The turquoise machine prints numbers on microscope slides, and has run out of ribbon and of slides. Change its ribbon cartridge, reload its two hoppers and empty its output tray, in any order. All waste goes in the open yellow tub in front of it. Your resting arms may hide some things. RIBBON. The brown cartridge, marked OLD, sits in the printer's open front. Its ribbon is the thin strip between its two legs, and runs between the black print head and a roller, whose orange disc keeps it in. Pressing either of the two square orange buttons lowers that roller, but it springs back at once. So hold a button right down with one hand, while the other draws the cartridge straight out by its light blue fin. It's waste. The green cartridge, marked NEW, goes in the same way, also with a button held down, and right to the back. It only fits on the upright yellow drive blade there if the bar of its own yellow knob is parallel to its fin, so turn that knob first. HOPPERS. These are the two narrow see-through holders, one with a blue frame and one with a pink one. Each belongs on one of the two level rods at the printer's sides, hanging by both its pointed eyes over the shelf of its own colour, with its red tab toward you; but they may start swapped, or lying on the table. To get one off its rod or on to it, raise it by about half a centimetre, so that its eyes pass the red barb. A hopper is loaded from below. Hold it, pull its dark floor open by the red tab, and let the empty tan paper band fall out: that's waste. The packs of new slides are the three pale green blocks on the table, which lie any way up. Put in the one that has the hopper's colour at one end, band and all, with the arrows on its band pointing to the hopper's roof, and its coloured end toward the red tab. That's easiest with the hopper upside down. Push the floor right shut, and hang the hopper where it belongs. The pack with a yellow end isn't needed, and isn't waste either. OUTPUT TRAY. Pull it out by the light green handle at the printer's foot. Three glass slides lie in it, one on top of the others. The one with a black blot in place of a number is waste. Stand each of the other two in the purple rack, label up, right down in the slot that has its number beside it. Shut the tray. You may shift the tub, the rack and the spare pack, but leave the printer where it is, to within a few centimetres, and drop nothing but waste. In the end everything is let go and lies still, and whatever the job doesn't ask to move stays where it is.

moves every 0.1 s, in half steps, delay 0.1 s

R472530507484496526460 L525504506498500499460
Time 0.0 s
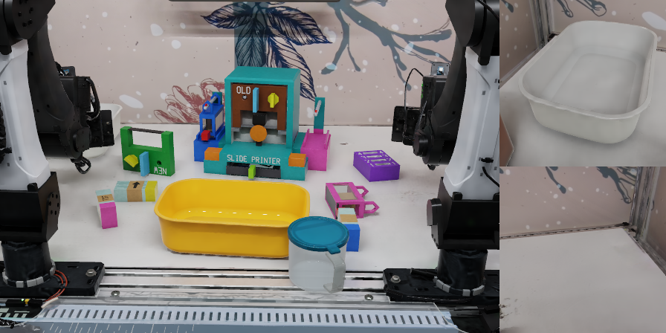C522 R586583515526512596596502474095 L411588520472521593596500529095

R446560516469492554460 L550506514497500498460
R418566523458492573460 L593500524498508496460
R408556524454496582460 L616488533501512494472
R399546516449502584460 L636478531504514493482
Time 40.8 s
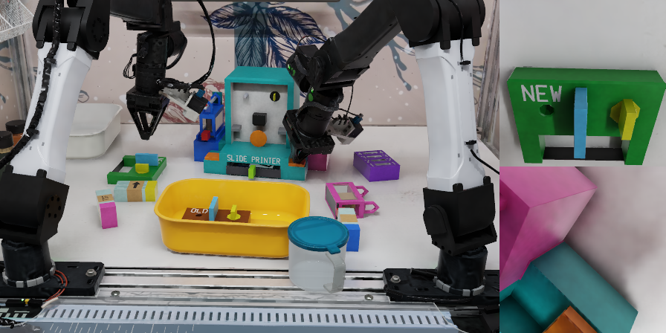C522 R521605520482588545531548418000 L447595525489599499491498400027

R501510503 L501494506
R501510503 L501494506
R501510503 L501498503
R501510503
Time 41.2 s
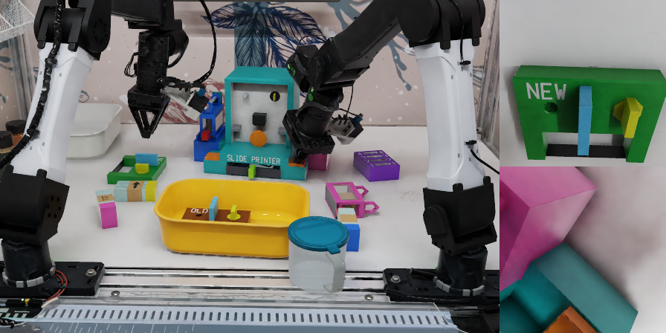C522 R521605520482588545531548418000 L447594525488599499492498400027

R501510503
R501510503
R501510503 L495538504500504500500
R501510503 L491576511500508500500
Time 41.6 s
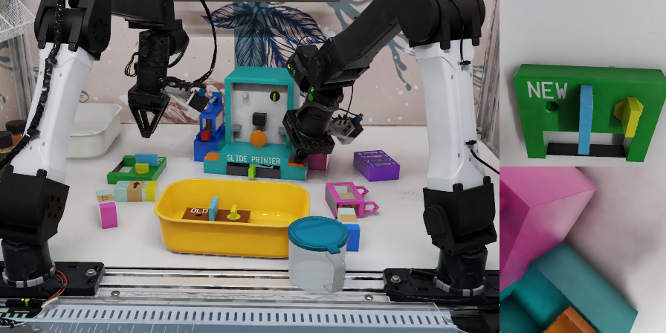C522 R521605520482588545531548418000 L447594526487599500492499400027

R499510502 L489586510500508500500
R499510502 L492576514503506499500
R501510503 L493552515506506499500
R501510503 L494538510507504497500
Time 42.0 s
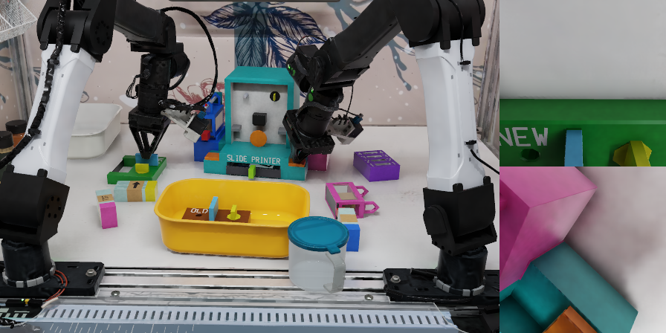C522 R521605520482588545531548418000 L446606524486599497490496401027

R501510503 L493524507
R501510503 L491514506
R501510503 L492506509
R501510503 L491504506
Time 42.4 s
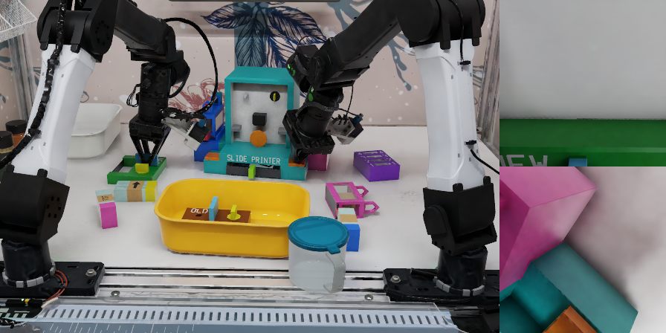C522 R521605520482588545531548418000 L447609525486599498490497401027

R501510503 L491504504
R501510503 L490504501
R501510503 L492502502
R501510503 L496498502
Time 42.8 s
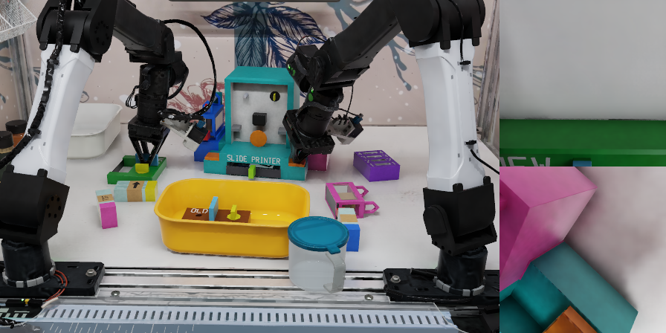C522 R521605520482588545531548418000 L446610525487599499489497401027

R501510503 L501494503
R499510502 L502496501
R499510502 L500496500
R501510503 L500496500
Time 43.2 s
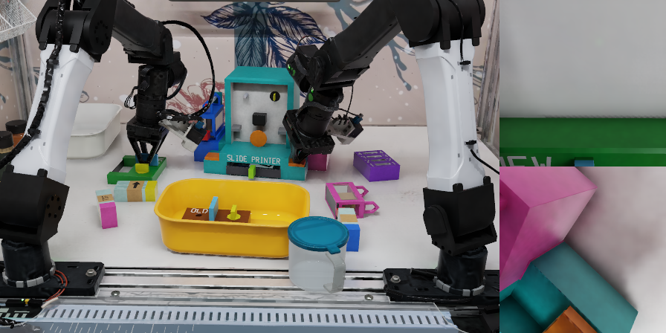C522 R521605520482588545531548418000 L445610526487599499489498401027

R501510503 L500494500
R501510503 L500494500
R501510503 L500494500
R501510503 L500494500
R501510503 L500494500
R499510502 L500494500
R501510503 L500494500
R501510503 L500494500
R501510503 L500496500
R499510502
R501510503
R501510503
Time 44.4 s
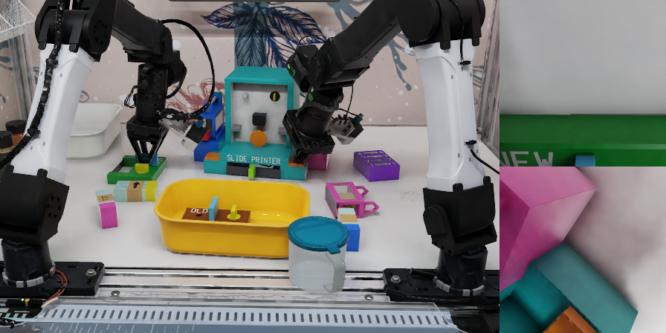C522 R521605520482588545531548418000 L445610526487599500488498401027

R501510503 L501500498499500502474
R501510503 L501500498499500502474
R501510503 L500500500500500500490
R501510503 L502500501500500500493
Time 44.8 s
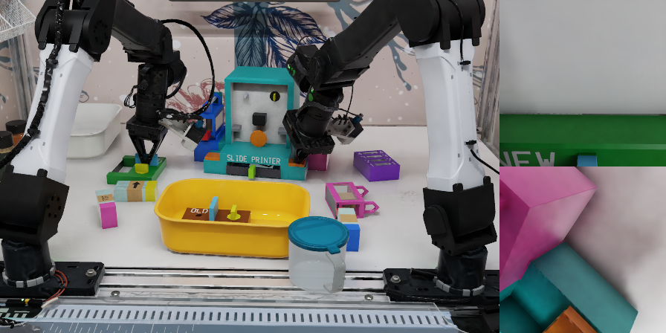C522 R521605520482588545531548418000 L445610525487599499488498401008

R499510502 L502500501500500500493
R501510503 L502500501500500500493
R501510503
R501510503
R499510502 L502468501502500501493
R501510503 L501436503504498505493
R501510503 L500424512510490504493
R501510503 L496424518517482503493
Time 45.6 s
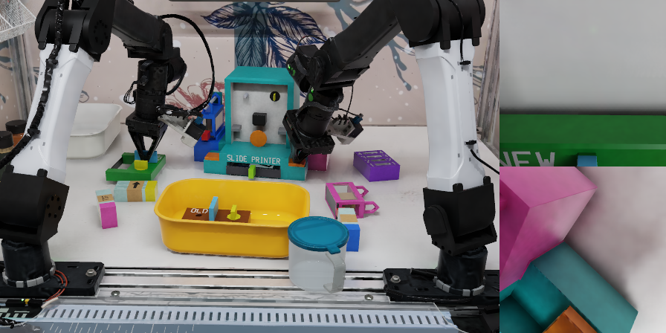C522 R521605520482588545531548418000 L445606526486599499489497401008

R501510503 L506440518528468503493
R501510503 L514452520537456504493
R501510503 L536448522555446498493
R499510502 L553444521569440495493
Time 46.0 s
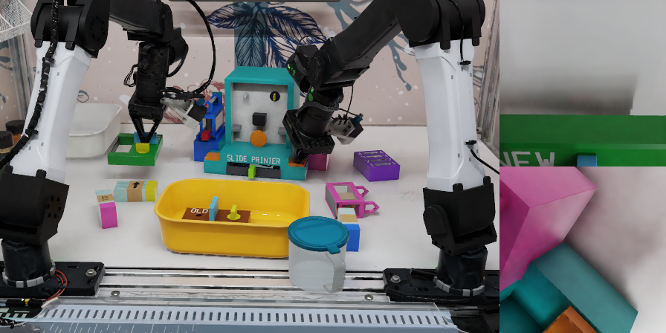C522 R521605520482588545531548418000 L446598528484598508503508400008

R501510503 L567430520583438483493
R501510503 L575418523594438473493
R501510503 L579414525598442462493
R501510503 L583414530602444452493
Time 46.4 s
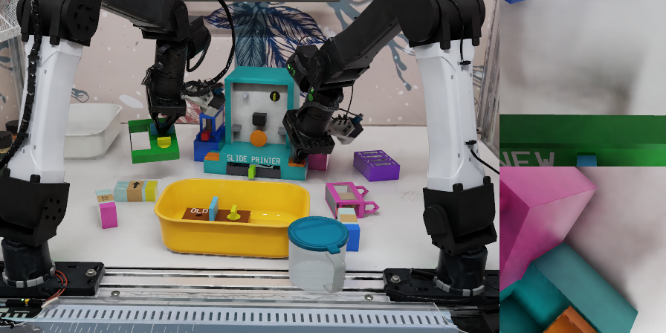C522 R521605520482588545531548418000 L456591524483592534526538411008

R501510503 L585418529601446442493
R501510503 L587420527599448434493
R499510502 L584416523595450422493
R499510502 L584408521593452414493
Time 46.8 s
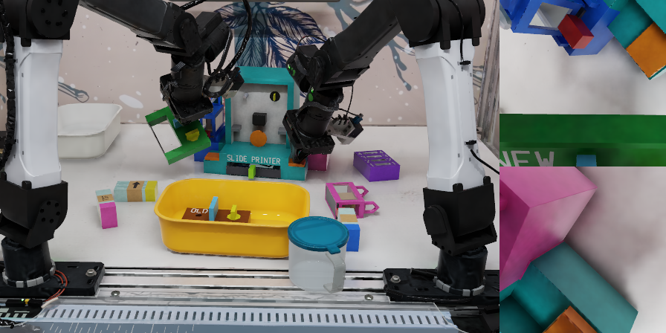C522 R521605520482588545531548418000 L468586521490576564551559437008

R501510503 L582412515588458406493
R501510503 L582418508581464402493
R501510503 L579418501574472398493
R501510503 L577412498569478395493
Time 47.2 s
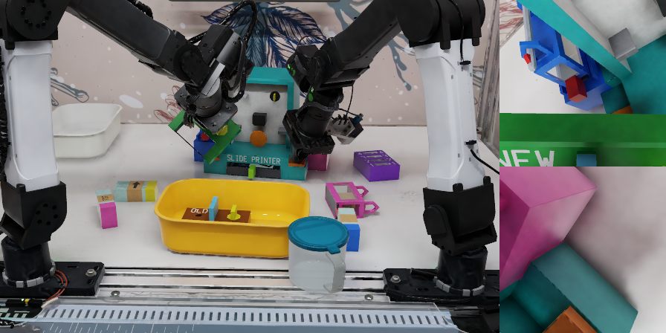C522 R521605520482588545531548418000 L480583518502555583577552464008

R501510503 L574414498563484398493
R501510503 L570420496556488401493
R501510503 L566426507548492407493
R501510503 L560436513541496415493
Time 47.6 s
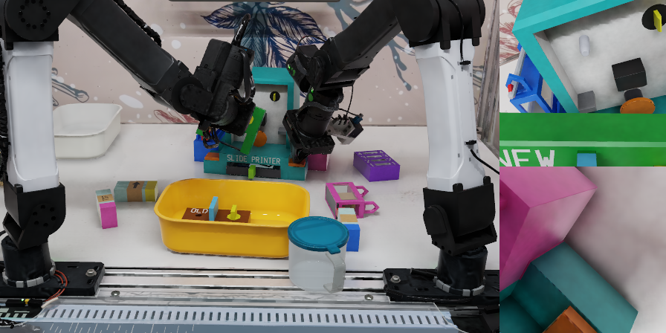C522 R521605520482588545531548418000 L491579515516533593593526475008

R501510503 L551456512531500434493
R501510503 L544470501524506449493
R501510503 L533490527516502466493
R499510502 L524506557513498475493
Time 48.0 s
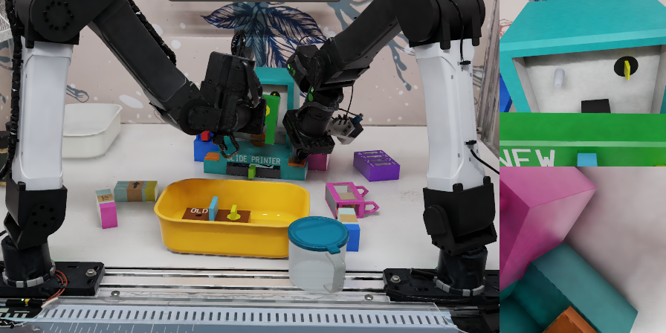C522 R521605520482588545531548418000 L498578516522520596597507476008

R499510502 L515496563511496478493
R501510503 L508472559514494478493
R501510503 L507450535517496475493
R501510503 L515448521517498475493
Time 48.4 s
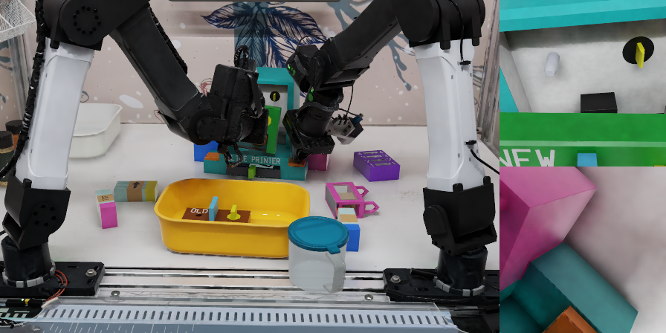C522 R521605520482588545531548418000 L498584523520522596597507478008

R501510503 L515458514515500479493
R501510503 L513464513514500481493
R501510503 L513464513514500481493
R499510502 L513464513514500481493
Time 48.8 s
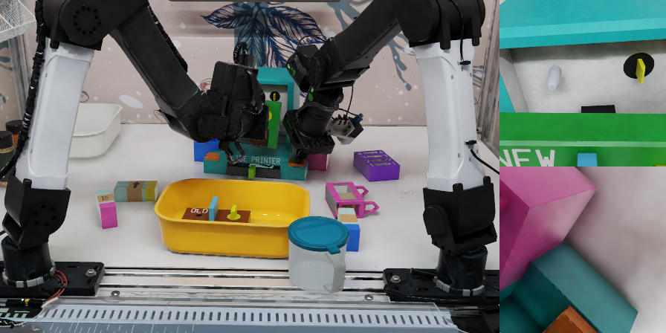C522 R521605520482588545531548418000 L499582524520520596598505478008

R501510503 L510464511513500482493
R501510503 L507466507512500484493
R501510503 L504470505508500486493
R501510503 L502478504506500490493
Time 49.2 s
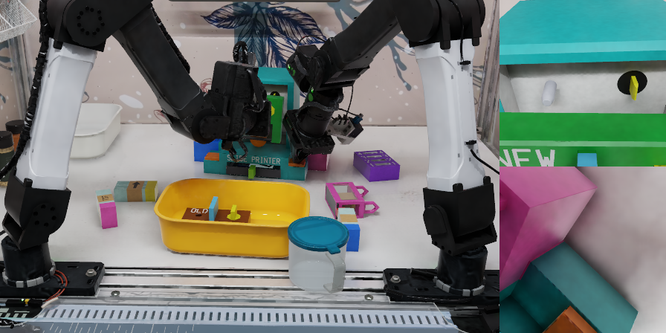C522 R521605520482588545531548418000 L500580524521516596598502478008

R501510503 L501488503504500493493
R501510503 L499494502
R499510502
R499510502 L500504500
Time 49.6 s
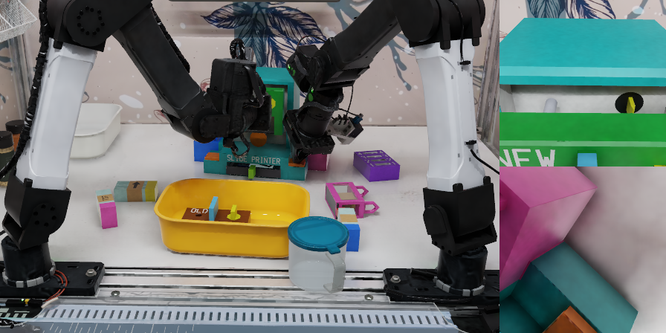C522 R521605520482588545531548418000 L500577525522512597598498479008

R501510503 L498506499
R501510503 L498506499
R501510503 L498506499
R501510503 L498506499
R501510503 L498506499
R501510503 L498506499
R501510503 L498506499
R501510503 L498506499
R501510503 L498504499
R501510503 L498504499
R501510503 L498504499
R501510503 L500504504
R501510503 L501504510
R499510502 L502504515
R499510502 L506502520
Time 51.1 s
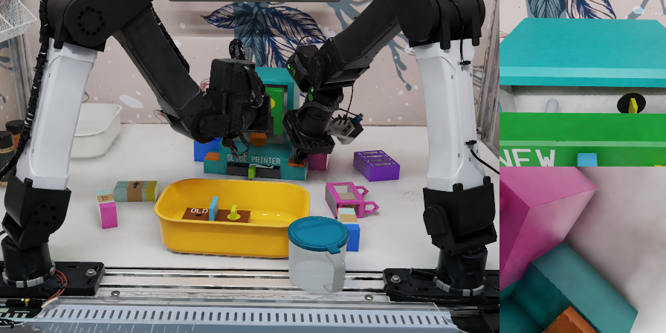C522 R521605520482588545531548418000 L500578526521512597598498479008

R501510503 L511494521
R501510503 L512488519
R501510503 L510486511
R501510503 L507490507
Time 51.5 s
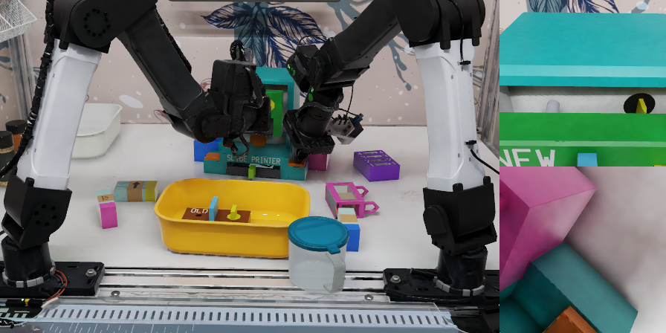C522 R521605520482588545531548418000 L500579528521513597598498479008

R501510503 L507490504
R501510503 L507490504
R501510503 L507490504
R501510503 L506490506
R501510503 L506492506
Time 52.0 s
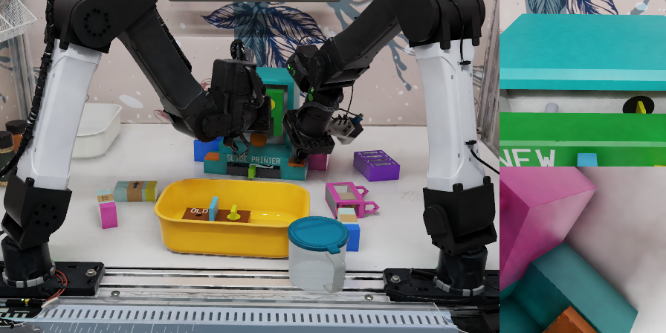C522 R521605520482588545531548418000 L500579528521513597598498479008

R501510503 L504496505
R501510503 L502500504
R499510502 L501500503
R499510502 L500500504
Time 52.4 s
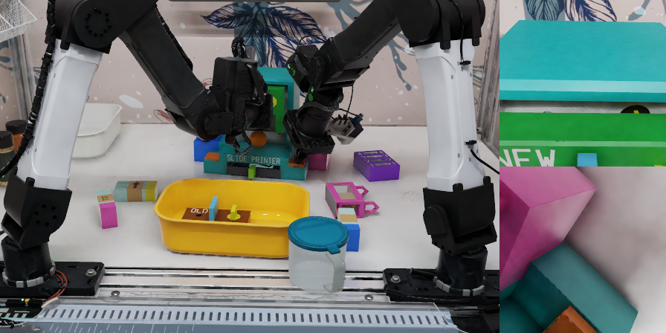C522 R521605520482588545531548418000 L501578529522512597598498478008

R501510503 L500498504
R501510503 L501498506
R501510503
R501510503
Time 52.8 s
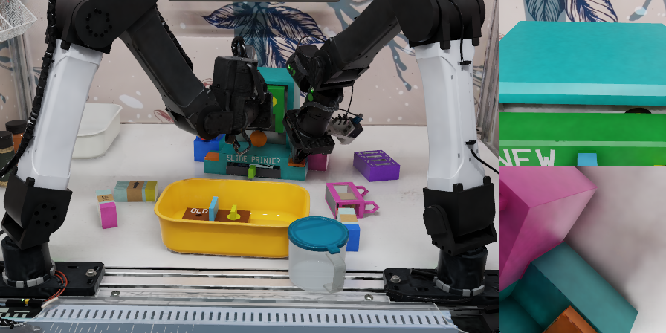C522 R521605520482588545531548418000 L501578530522512597598498479008

R501510503 L502502501
R501510503 L501502503
R499510502
R501510503 L501498503
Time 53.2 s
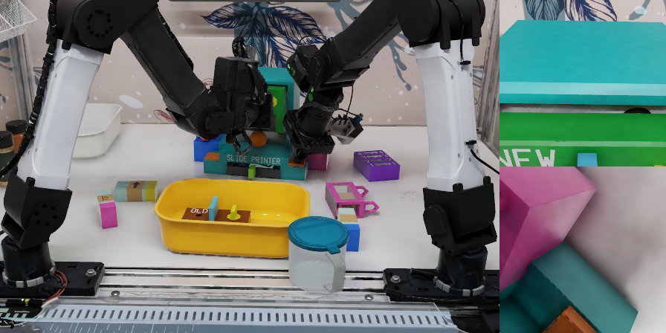C522 R521605520482588545531548418000 L501578530522513597598498478008

R501510503 L501498503
R501510503 L502498504
R501510503 L502500504
R501510503 L502500508
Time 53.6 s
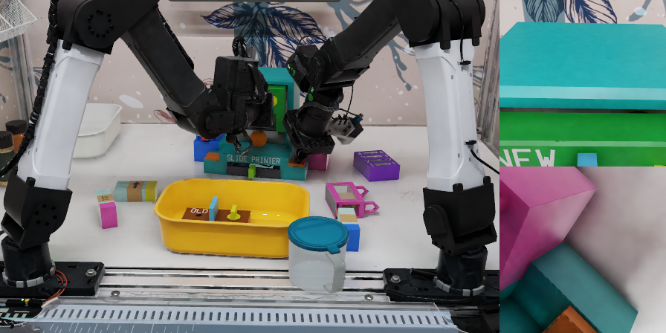C522 R521605520482588545531548418000 L502578531522512597598498478008

R501510503 L502502513
R499510502 L502502515
R499510502 L502500515
R501510503 L504498517
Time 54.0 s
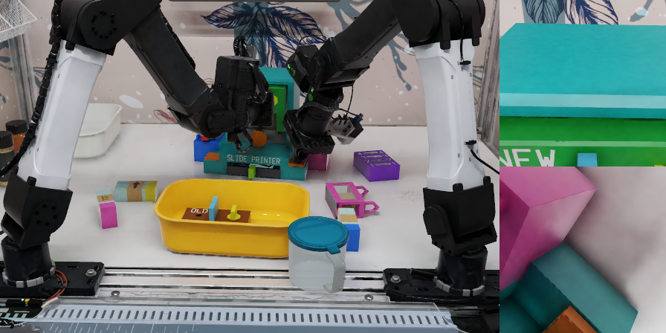C522 R521605520482588545531548418000 L502578533521513597598498479008

R501510503 L505498515
R501510503 L504500517
R501510503 L504500517
R501510503 L504500517
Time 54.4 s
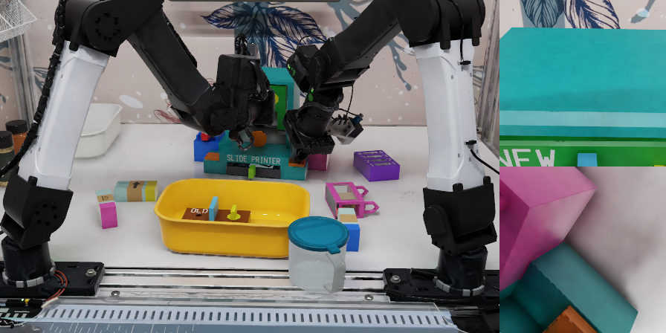C522 R521605520482588545531548418000 L503578535521513597598498479008

R501510503 L503498518
R501510503 L501498517
R501510503 L500500500
R501510503
R501510503 L498500499
R501510503
R501488503499500497500
R502466501498500496500
R502452501
R500440504
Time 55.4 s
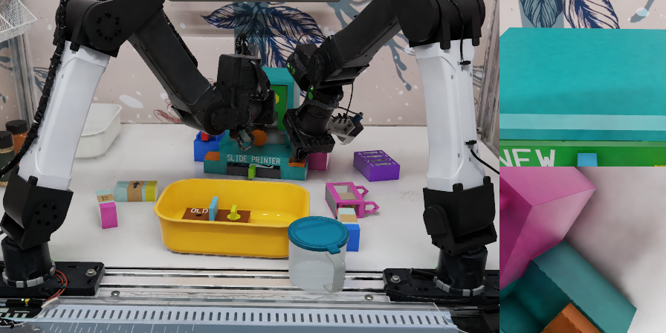C522 R521604520482588543532547417000 L503578536522513597598498478008

R498440511
R494438517508500502500
R490440527513500506500
R486442534517500506500
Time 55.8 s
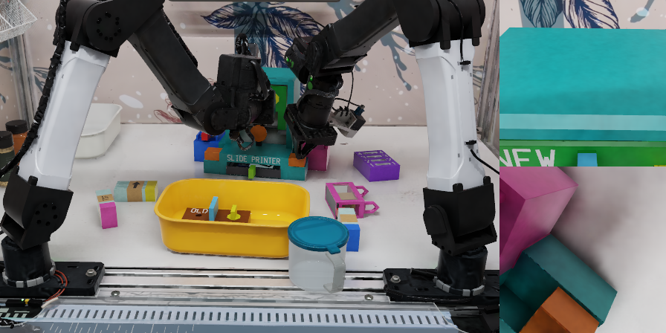C522 R523602517486592536533539414000 L503578536522513597598498478008

R485444536521500508500
R483444539521500508500
R485446540523500509500
R483446539523500509500
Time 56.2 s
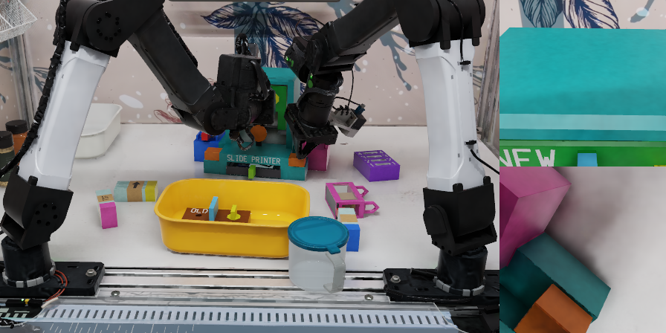C522 R523602517486593535534538414000 L503578536522513597598498478008

R484450537521500508500
R488456530519500507500
R494468522514500504500
R497484512508500502500
